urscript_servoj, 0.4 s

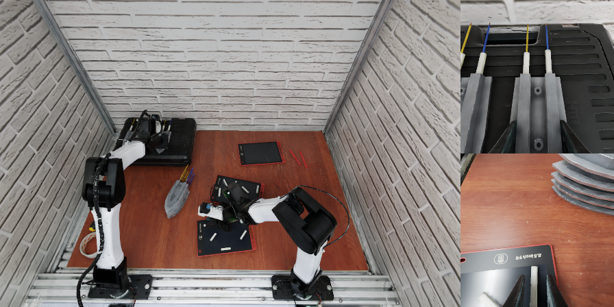R joints 42 102 42 8 -36 -37, 221 20 37, -2 76 -65, 100 1 -1, 21. L joints -3 128 97 -11 -1 -2, 605 267 98, 74 -3 -67, -3 -100 2, 42. Camera -134 -58 910, 63 0 -78, 0 -100 1
servoj([0.7309, 1.7805, 0.7394, 0.1355, -0.6232, -0.6393]) # right
rq_move(198) # right
servoj([-0.0543, 2.2415, 1.6999, -0.1838, -0.0203, -0.0277]) # left
rq_move(141) # left

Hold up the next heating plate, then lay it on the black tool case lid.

servoj([0.7328, 1.7827, 0.7251, 0.1431, -0.6090, -0.6387]) # right
rq_move(197) # right
servoj([-0.0520, 2.2469, 1.7031, -0.1827, -0.0497, -0.0305]) # left
rq_move(255) # left
